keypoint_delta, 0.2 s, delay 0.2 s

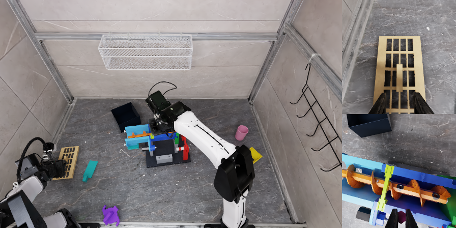R -51 661 480, -23 88 42, 93 8 35, 11. L -511 811 386, -9 71 70, 99 0 13, 35. Camera 873, 0 76 65, 100 0 0

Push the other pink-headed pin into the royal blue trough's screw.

R492504525505498504485497496 L500500500496500499504500501
